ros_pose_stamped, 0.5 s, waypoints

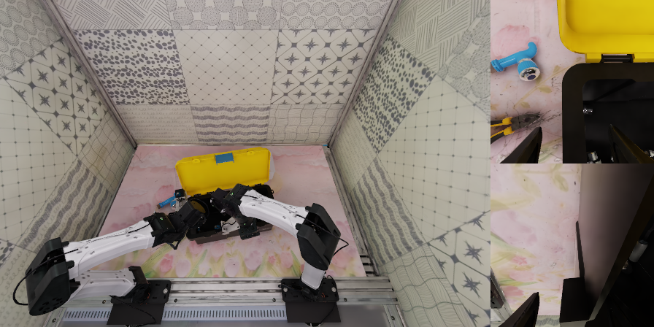R 195 -94 119, 11 -24 -97, 98 20 6, 66. L 249 153 116, 67 6 -74, 15 -99 6, 67. Camera -120 -70 884, 63 -1 -77, -1 -100 0
right_pose: {position: {x: 0.1946, y: -0.0942, z: 0.1194}, orientation: {x: 0.628, y: 0.767, z: -0.056, w: 0.118}}
right_gripper: {position: 0.0664}
left_pose: {position: {x: 0.2491, y: 0.1531, z: 0.1158}, orientation: {x: -0.928, y: -0.080, z: -0.363, w: 0.001}}
left_gripper: {position: 0.0667}

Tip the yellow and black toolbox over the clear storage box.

right_pose: {position: {x: 0.1949, y: -0.0973, z: 0.1205}, orientation: {x: 0.628, y: 0.766, z: -0.061, w: 0.125}}
right_gripper: {position: 0.0668}
left_pose: {position: {x: 0.2485, y: 0.1536, z: 0.1143}, orientation: {x: -0.929, y: -0.079, z: -0.362, w: 0.002}}
left_gripper: {position: 0.0673}
